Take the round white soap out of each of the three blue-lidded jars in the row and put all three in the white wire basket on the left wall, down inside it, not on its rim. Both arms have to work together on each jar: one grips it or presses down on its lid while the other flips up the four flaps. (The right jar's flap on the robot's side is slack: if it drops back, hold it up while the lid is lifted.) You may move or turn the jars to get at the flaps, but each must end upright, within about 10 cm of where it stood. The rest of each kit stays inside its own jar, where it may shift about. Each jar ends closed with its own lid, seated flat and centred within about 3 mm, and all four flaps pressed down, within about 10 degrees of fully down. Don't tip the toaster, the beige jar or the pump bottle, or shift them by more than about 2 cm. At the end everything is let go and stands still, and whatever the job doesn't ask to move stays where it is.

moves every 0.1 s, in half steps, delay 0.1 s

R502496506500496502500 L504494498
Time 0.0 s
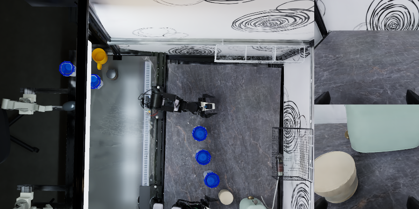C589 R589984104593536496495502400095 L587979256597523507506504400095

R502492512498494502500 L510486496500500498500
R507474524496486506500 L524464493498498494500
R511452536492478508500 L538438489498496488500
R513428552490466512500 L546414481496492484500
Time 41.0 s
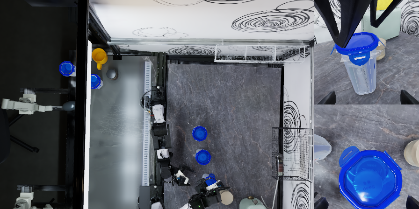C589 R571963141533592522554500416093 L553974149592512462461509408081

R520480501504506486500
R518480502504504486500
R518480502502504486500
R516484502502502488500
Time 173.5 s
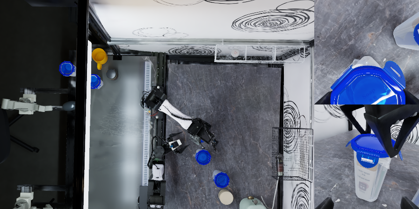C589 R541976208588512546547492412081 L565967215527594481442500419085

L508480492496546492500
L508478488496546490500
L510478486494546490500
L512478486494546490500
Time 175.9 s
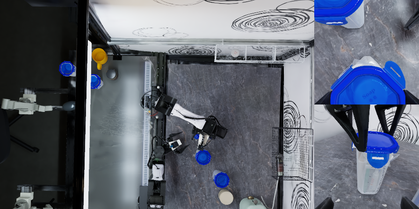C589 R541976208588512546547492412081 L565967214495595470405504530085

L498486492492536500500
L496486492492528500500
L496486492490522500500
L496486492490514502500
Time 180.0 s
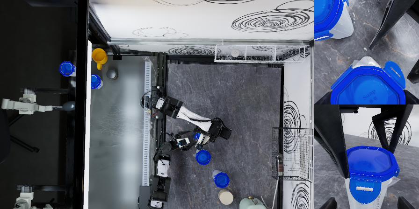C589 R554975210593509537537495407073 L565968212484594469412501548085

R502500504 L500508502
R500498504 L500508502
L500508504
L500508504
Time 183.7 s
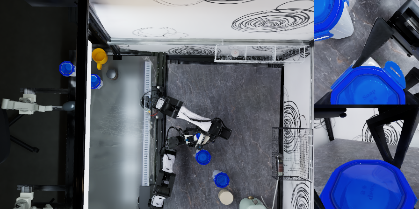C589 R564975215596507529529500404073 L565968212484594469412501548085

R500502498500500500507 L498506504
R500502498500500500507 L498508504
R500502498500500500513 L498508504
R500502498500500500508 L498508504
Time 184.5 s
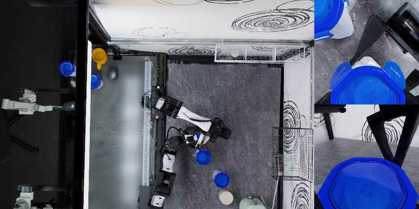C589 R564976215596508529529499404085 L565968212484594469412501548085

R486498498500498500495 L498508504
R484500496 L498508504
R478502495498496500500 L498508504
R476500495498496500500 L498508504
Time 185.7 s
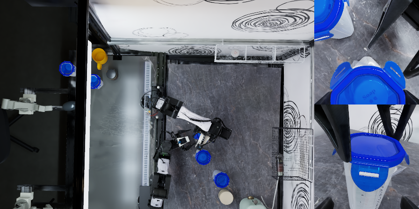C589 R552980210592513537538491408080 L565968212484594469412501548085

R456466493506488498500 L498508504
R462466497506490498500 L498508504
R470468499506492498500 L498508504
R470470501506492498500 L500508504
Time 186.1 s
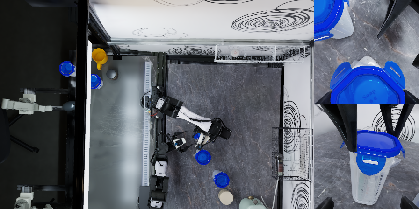C589 R547979209591513540542490410080 L565968212484594469412501548085

R470472499506492498500 L498508504
R468472497506492498500 L498506504
R470472497506492498500 L498508504
R476470501508494498500 L498508504
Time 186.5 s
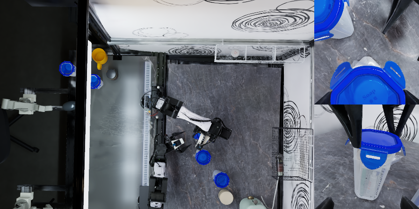C589 R544980208589514543544489411080 L565968212484594469412501548085

R482470500508496498500 L498508504
R486470502508496498500 L498508504
R486470502508498498500 L500506504
R486470502508498498500 L498508504
R486470502508498498500 L498506504
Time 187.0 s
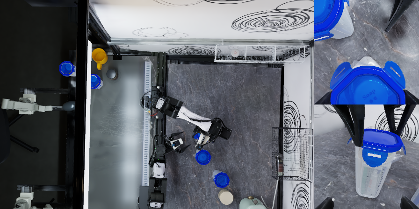C589 R543979208589513544545490411080 L565968212484594469412501548085

R490474500506498498500 L498506504
R496486498 L498508504
R500496498 L498508504
L498508504
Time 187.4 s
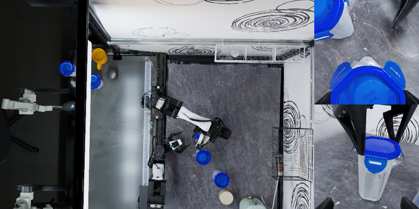C589 R542975208589511545546492411080 L565968212484594469412501548085

L498508504
L498508504
L498506504
L500504502
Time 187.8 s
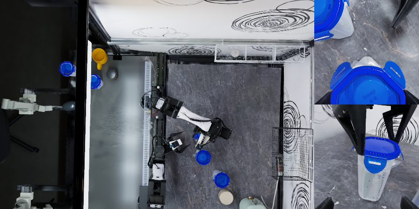C589 R542975208589511545546492411080 L565968212484594469412501548085

L500502500500500500500
L500500500500500500514
hold
L498498500500500500507
L496486498
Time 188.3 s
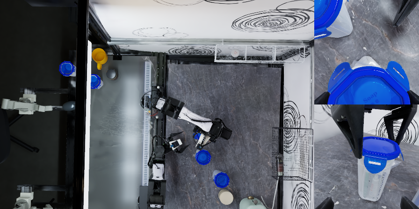C589 R542975208589511545546492411080 L566971213482594471412498548094

L496476498496500494500
L496474498496500494500
L496472498494500494500
L496466498494500492500
L496462498494500490500
L494458498492500488500
L494456498492500488500
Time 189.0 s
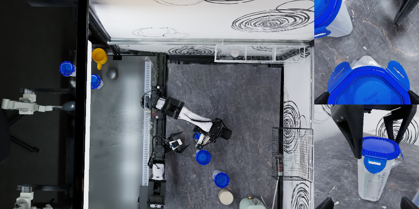C589 R542975208589511545546492411080 L566970213484594471412499548094

L494456498492500488500
L492454498492500488500
L492452500492500486500
L492448504492496486500
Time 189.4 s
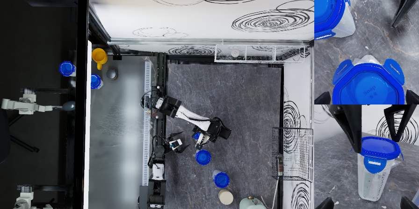C589 R542975208589511545546492411080 L566967213487594469412504548094

L492446506490494486500
L494452516492482492500
L497458522494472496500
L499464534496458502500
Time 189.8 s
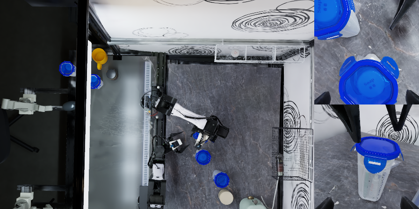C589 R542975208589511545546492411080 L565961214494594466411510544094

L499468540496450506500
R504496500498498504500 L497470544496446508500
R510490500498498506500 L499470544496444508500
R520474499490492514500 L499468544496442506500
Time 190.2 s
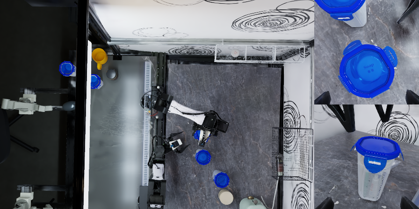C589 R542976208588512545546491412080 L567959220500594465402507519094

R528452501489488520500 L499468542496442504500
R538436499483484528504 L499470544496442504500
R538436501477480537500 L501470544496442502500
R534458501465474543506 L503472546496442502500
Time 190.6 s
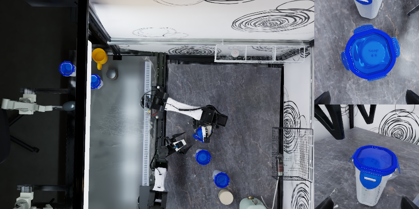C589 R546967208585520549551492414082 L567956226505593465400504495094

R530480497457470547500 L503472544496442500500
R526500497453470549509 L505470544496442500500
R522512495451470549508 L505470544498442498500
R518512496453468549505 L505472546498440498500
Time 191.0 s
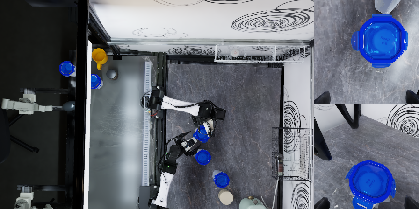C589 R554957210574542553561492421091 L568954233512594467405501468094

R518514496453468549500 L503472548498440498500
R516524494451466549500 L505472548496440496500
R512528488451466549500 L507472548496440496500
R506530486451464549500 L507474546498442496500
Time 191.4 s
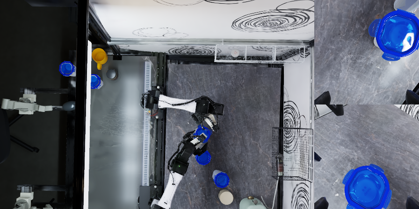C589 R562954212554567551573493432093 L568952241520594472420499439094

R500528486455466545500 L507474544498448494500
R490528484463472537500 L505478532498460494500
R482534482467476533500 L505478524498472492500
R482534482473480529500 L504480516500480492500
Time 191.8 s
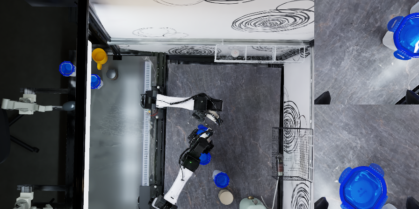C589 R564955213539580545581494441093 L568951246524594476434498425094

R490528490477482525500 L504482514500484492500
R496526490479484523500 L504480514500486490500
R498518488482488516500 L504480512500488490500
R496518488484490516500 L502480508500492490500
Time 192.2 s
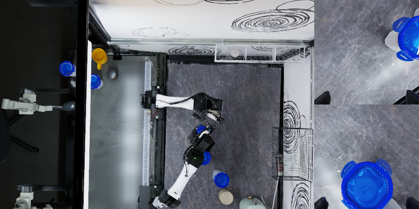C589 R564958214527588539586497449093 L569951247524594478439498421094

R496518488484490514500 L504482506500494490500
R498514492488492512500 L504482506500496490500
R498512488490494510500 L504482506500496490500
R496510484492496510500 L504484504500498490500
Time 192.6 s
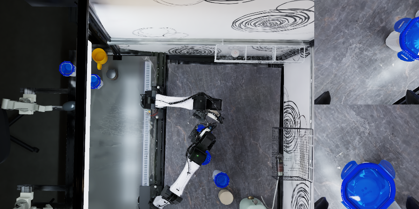C589 R564960215522591536588497452093 L568950248526594479440498420094

R498504486496498508500 L504488504500498492500
R500502488498500506500 L504494502
R500502490498500506500
R500502492
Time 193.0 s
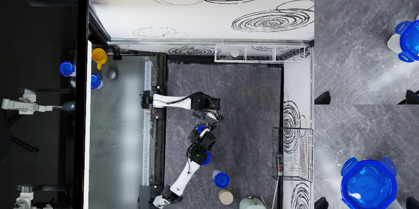C589 R563960214521591535588498452093 L569948248530593479441500419094

R500502494
hold
hold
hold
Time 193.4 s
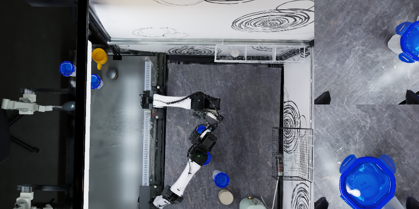C589 R563960213519592534588500452093 L569948248530593479441501419094

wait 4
R502500502
R502502504
R506506508
R508506510
R508508512
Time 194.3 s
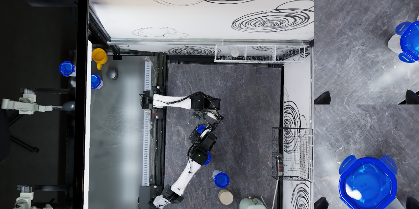C589 R564962213518592534588500453093 L569948248530593479441501419094

R508508510500500500500
R508510510
R506512508498500500500
R504514504
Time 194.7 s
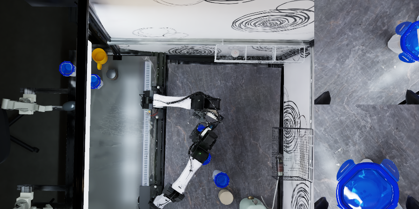C589 R565964214518593533588500453093 L569948248530593479441501419094

R504514504498500502500
R502512502
R502512502498500502500
R502512502
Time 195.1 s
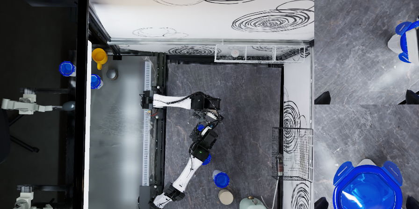C589 R565966215517593532588500453093 L569948248530593479441501419094

R502514502496500502500
R502512502
R502512502
R500510498
